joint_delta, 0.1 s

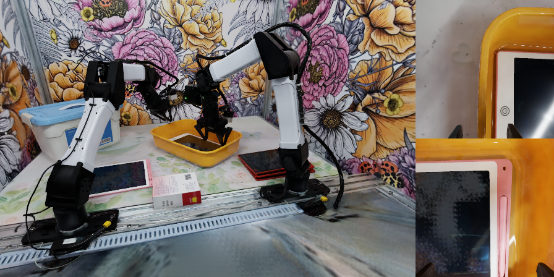R joints 38 105 78 -63 10 95, 274 -123 71, 11 -14 -98, -84 -55 -1, 89. L joints -22 140 132 -58 20 25, 503 39 102, 23 -46 -86, -80 -59 10, 38. Camera -489 86 411, 90 -22 -39, -23 -97 0

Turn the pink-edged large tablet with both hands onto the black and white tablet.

R502542449595507510501 L502505462544504512494
